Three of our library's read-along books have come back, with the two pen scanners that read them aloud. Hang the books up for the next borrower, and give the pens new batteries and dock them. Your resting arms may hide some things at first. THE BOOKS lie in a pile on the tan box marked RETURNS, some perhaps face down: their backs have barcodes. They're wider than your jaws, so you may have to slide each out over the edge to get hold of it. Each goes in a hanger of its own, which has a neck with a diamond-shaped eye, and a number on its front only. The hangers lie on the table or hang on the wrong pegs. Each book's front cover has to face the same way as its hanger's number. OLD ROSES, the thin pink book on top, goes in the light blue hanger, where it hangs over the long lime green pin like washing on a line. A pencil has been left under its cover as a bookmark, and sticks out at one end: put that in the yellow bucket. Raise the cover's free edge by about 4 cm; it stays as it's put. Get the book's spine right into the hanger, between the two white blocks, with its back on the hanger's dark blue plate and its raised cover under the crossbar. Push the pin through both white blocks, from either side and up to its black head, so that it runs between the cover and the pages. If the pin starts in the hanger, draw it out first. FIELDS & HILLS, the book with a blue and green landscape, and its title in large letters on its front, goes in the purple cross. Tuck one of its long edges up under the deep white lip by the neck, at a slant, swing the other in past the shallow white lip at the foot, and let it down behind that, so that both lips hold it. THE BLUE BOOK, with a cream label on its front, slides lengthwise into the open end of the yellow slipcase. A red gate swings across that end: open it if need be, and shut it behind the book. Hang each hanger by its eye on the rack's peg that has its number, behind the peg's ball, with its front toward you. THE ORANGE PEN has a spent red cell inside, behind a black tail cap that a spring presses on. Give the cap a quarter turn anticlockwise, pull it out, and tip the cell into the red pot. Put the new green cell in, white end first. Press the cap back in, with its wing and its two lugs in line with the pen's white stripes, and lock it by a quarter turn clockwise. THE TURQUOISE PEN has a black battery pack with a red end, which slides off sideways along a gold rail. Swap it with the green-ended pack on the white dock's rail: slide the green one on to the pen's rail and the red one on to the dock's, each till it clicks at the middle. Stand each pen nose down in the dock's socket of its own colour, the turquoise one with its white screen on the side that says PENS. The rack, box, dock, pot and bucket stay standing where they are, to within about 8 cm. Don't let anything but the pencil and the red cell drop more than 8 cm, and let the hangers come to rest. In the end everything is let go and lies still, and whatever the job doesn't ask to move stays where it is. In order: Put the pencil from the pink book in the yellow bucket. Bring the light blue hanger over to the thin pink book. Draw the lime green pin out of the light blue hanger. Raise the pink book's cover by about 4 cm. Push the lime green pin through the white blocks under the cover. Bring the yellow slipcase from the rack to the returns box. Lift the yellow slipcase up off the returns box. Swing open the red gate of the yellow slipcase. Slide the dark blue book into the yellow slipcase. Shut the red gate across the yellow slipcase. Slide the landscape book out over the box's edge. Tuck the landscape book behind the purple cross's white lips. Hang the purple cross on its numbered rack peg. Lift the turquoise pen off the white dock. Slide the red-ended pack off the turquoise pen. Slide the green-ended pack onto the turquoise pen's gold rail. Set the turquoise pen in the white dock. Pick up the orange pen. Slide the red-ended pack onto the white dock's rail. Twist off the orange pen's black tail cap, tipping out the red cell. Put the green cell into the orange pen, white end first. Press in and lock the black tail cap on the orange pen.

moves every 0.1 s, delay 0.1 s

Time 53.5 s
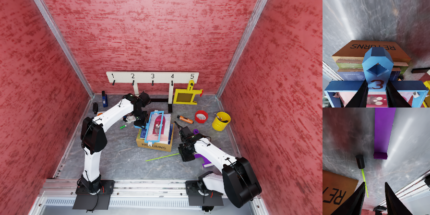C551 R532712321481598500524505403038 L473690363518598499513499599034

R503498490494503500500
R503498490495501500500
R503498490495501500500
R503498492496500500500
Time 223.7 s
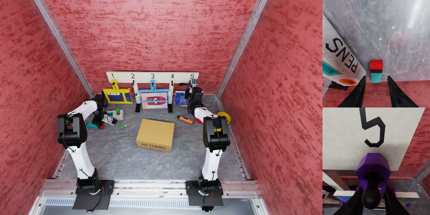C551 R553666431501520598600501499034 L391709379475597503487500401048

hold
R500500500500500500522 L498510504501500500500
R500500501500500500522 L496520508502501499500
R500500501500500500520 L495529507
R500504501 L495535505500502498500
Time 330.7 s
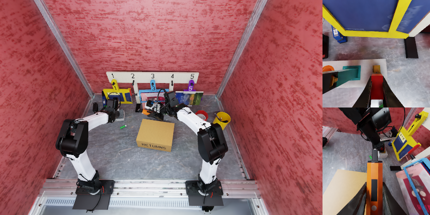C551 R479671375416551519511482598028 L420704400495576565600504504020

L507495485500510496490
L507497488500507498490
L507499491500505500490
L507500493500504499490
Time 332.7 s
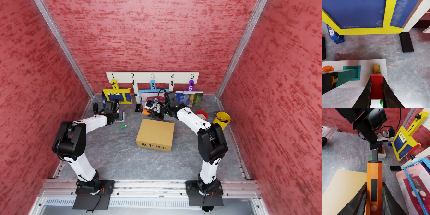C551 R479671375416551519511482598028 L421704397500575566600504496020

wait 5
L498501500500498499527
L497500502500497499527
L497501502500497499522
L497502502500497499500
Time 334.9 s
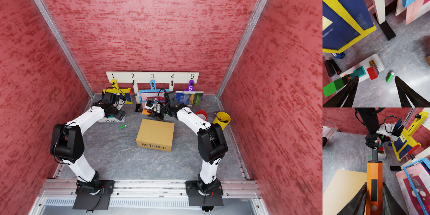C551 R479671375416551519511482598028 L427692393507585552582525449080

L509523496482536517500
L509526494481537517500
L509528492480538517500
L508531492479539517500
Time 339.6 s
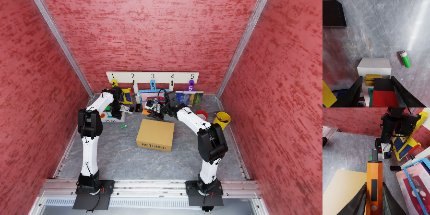C551 R479671375416551519511482598028 L423709398500600506500506400052

L496501501499500500486
L496502499498501500492
L496502498498500500493
L496502498498500500493
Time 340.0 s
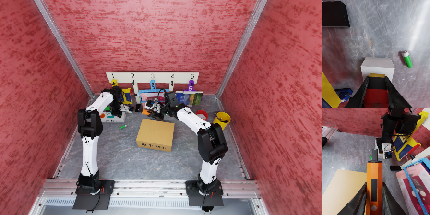C551 R479671375416551519511482598028 L423709399501600507500507400035

L496502499
L497502500
L497502500498500501531
L497503499499500501531
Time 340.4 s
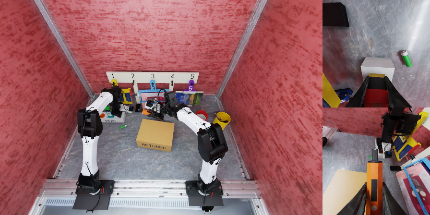C551 R479671375416551519511482598028 L422708398501600506499506400040

L498503500500500501520
L502505500
L504505500
L504505501
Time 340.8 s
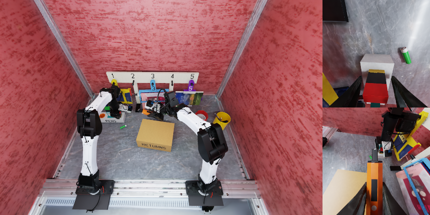C551 R479671375416551519511482598028 L420708398501600505501505400065

L503504501
L502502502
L502501502
L502500502
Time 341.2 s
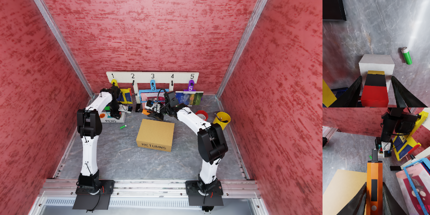C551 R479671375416551519511482598028 L420709398500600505501505400065

L502500501
hold
hold
hold
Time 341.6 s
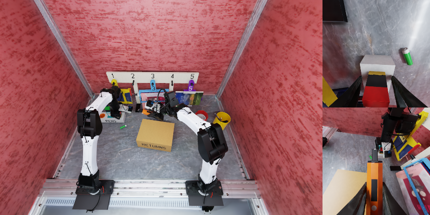C551 R479671375416551519511482598028 L421709398500600505501505400065

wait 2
L513494503505498500500
L526487506510497499500
L541480502512495496500
L552471499514494492500
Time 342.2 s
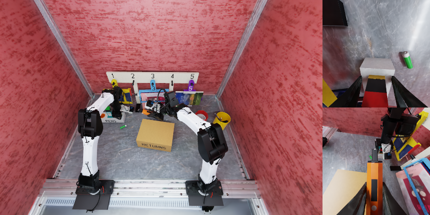C551 R479671375416551519511482598028 L424710398499600507501507400065

L548461491509483481500
L539452485504473471500
L530447482500466464500
L524448481496464462500
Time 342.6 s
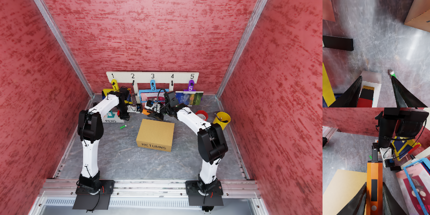C551 R479671375416551519511482598028 L440704393512599512514510401065

L523449482494464461500
L525450483493465461500
L526448484492466461500
L525444485491466460500
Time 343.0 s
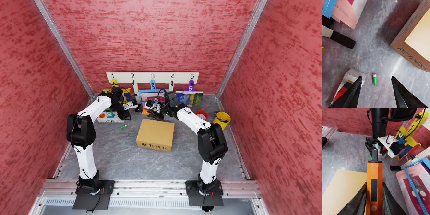C551 R479671375416551519511482598028 L444694385538592513548492412065

L524441487490467459500
L522440487489468459500
L521438488488470459485
L520436488487471459485
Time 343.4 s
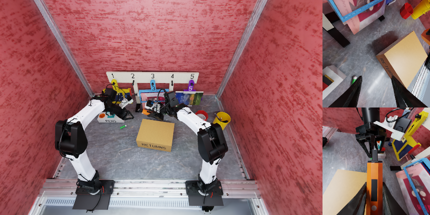C551 R479671375416551519511482598028 L450683379561577518566463435062

L518433489487473459492
L516431488486474458500
L513434487487477461500
L512438486488479464500
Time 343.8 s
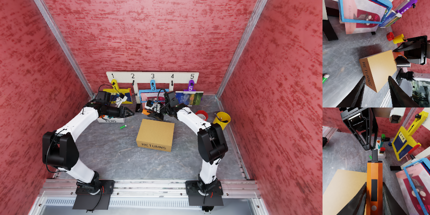C551 R479671375416551519511482598028 L455670373578556528563431464050

L519458495493487475500
L527477504498494484500
L523485508502498491500
L514490507503499494500
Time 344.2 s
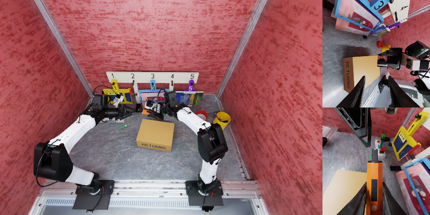C551 R479671375416551519511482598028 L460662371584542534550415481050

L502490507504498497500
L499489506505498498500
L499490505505498498500
L499490505505498498500
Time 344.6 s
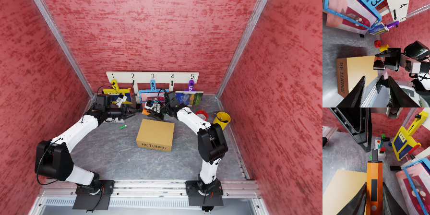C551 R479671375416551519511482598028 L463662371585540533548414482050

L499492504504499499500
L498493502504499499500
L498494501
L498495500
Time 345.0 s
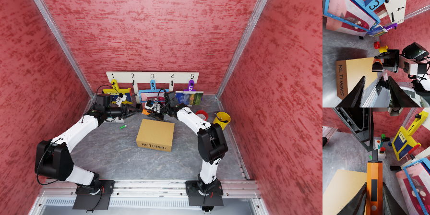C551 R479671375416551519511482598028 L463661372585539535547414480050

L498496499
L499496499
L499498499
hold
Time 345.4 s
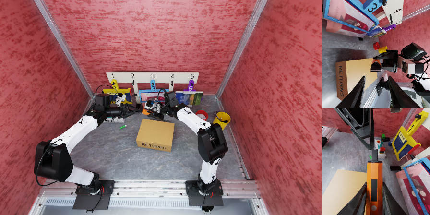C551 R479671375416551519511482598028 L463660372585538536547414479050

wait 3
L506502505501500500500
L512503511502499500500
L517507514
L521512516
L518513512499501500500
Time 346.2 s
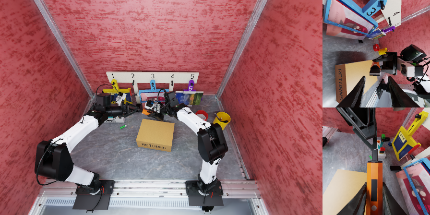C551 R479671375416551519511482598028 L464660374585537538547415478050

L513510508
L508504506
L507502504
L506503503
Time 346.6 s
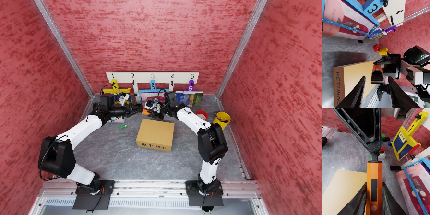C551 R479671375416551519511482598028 L467662376585537538547414478050

L506504503
L506504503499501501460
L506505503499501501460
L505503503499501500468
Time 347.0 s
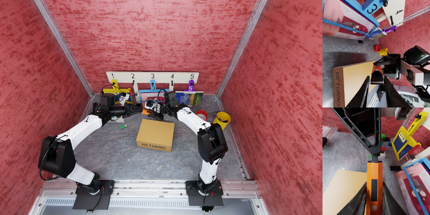C551 R479671376416551519511482598028 L467662376585537538547414478029

L503502502499501500476
R499499499 L502501501499501500476
R498499498 L502501500499501500476
R498499499
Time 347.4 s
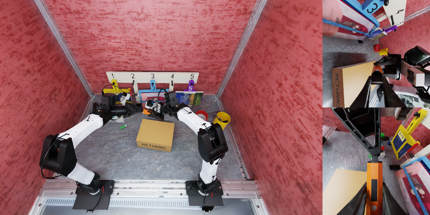C551 R480671376417552520513482598028 L468662377585537537547414478025

R498499499
R498499499 L499504498492497501490
R498499499 L498507497485493501490
R498499499 L497508497479489501490
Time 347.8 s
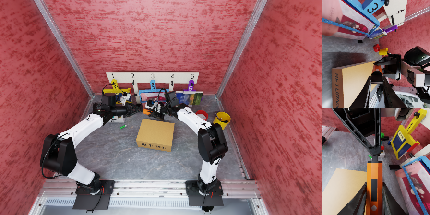C551 R480671376417552520513482598028 L468662377585538537547414480025

R498499499 L497509496475487501490
R498499499 L496509496472486501490
R499499499 L496510495470485501490
L496511494468484501490
